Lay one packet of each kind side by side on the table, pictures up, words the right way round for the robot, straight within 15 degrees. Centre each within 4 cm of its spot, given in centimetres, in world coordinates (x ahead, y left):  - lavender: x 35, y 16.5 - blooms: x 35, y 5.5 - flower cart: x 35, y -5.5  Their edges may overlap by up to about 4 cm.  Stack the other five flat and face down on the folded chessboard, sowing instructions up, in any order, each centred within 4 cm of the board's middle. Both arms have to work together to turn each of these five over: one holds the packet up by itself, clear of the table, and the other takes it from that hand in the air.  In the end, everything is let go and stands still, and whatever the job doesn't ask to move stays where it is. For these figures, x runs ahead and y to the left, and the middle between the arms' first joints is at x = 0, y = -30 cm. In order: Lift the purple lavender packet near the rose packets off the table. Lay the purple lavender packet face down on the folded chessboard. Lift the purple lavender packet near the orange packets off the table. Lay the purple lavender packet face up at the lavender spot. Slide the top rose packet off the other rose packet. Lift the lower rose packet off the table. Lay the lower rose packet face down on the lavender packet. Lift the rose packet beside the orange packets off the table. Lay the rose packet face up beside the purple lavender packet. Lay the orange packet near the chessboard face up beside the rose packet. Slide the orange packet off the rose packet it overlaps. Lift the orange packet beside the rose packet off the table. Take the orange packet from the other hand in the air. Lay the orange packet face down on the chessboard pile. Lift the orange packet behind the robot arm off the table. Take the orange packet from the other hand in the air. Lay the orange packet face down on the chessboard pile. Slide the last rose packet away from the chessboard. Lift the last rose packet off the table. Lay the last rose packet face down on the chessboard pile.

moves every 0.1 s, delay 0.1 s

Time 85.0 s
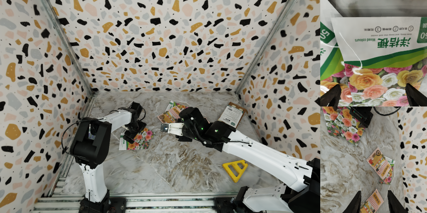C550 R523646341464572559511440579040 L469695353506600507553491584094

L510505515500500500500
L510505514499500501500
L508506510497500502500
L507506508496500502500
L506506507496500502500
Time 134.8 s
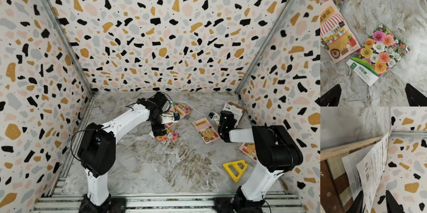C550 R612682375555547569528412538034 L503670354528594519514516402094

R486487478 L500522501504521513500
R488474479 L501523500504522513500
R492468482 L500524499503520512500
R498469486499503499500 L498522498502518511500
R500475489498503499500 L498520500501514510500
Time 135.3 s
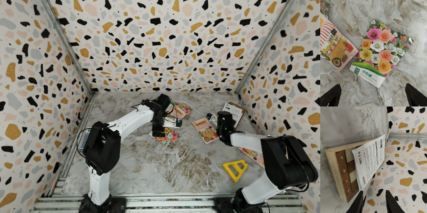C550 R605674369554548569530412538034 L504673355523595520490523403094

R500484494498502499500 L499523500501517511500
R499490497 L501526499502521513500
R500495499 L500523498501517511500
R500494500 L499523497501517511500
R500492502 L498521499501515510500
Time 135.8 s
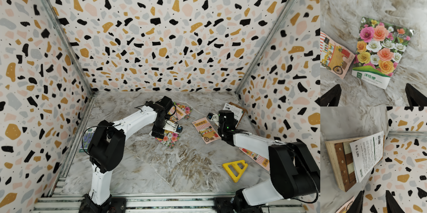C550 R605671366554550567530414541034 L505677356518596520469525408094

R500492502502502499500 L499522500501515510500
R500492502502502499500 L499522500500513509500
R500494501 L500521500500512508500
R501497501 L499520500500512507500
L500520500500511507500
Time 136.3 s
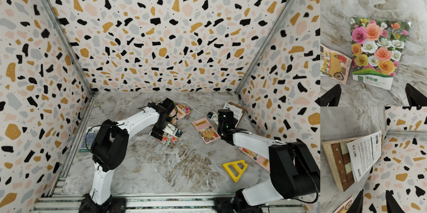C550 R605669367556549567529413539034 L505680356514597520454524415094

L499519499500509506500
L499518498499506505500
L499516498499504505500
L498516497498502504500
L497516497498502504500
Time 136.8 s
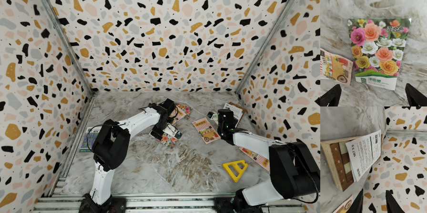C550 R605669367556549567529413539034 L506681357513597521447525419094

L497516497497502504500
L497515496497501504500
L497511496498501503500
L498505497
L498501498
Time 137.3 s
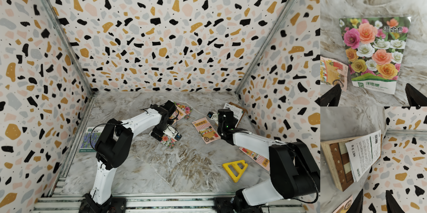C550 R605669367556549567529413539034 L505685356511598519445522419094

L498500499
hold
hold
hold
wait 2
R489499508498497503540 L492488502501498499500
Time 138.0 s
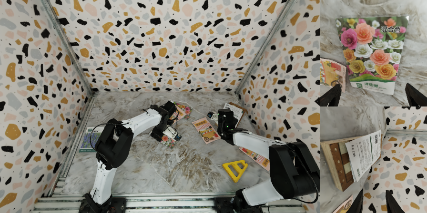C550 R605669367556549567529413539034 L505685356510598519445521419094

R479499516496495506540 L484477504503496497500
R468501522494493509540 L475467505505493496500
R461512521490491511522 L468458508508491494500
R459523516486490512512 L466455510510491493500
R459527511483491512500 L464459507510491493500
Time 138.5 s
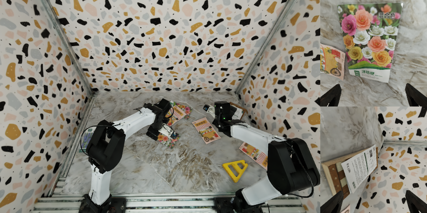C550 R597663376548552571534415540094 L498679356511597522450525417094

R458527509483492512500 L465464507510491493500
R458527507483492512500 L465466506511491493500
R458528502482493512500 L465467506512490492500
R458530498481493512500 L465468504513490492500
R458529497481494511500 L465468503513490492500
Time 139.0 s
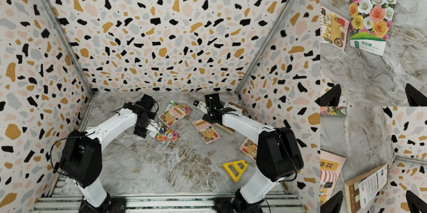C550 R581666383532567567540426554094 L482668355513593533462536415094

R457529493480494511500 L465469501514490492500
R458530490480495511500 L464470500514490493500
R459530487479496511500 L465471498514490493500
R457531484478496510500 L470473499514491493500
R455531481477497510500 L474476499513493494500
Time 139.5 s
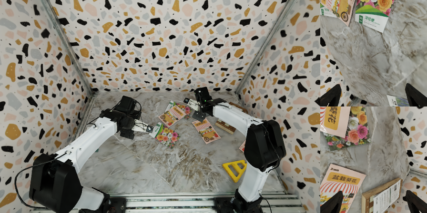C550 R565669386518580558545442567094 L465660352513587547477549416094

R461530479478497509500 L482480500511495495500
R462530474477498509500 L491484503508497496500
R463531470475499508500 L499488506506499496500
R466529472477499507500 L502490507505500497500
R465529467476500507500 L501491506505500497500
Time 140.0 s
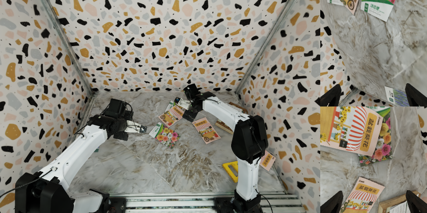C550 R551672384507589545549458577094 L459656350511584554483555418094

R465530462474500506500 L501491506504500497500
R470527465476501505500 L501492506504500497500
R469528461475501505500 L501491505504500497500
R470528456473502504500 L502492504503500498500
R474526459475502503500 L501494502
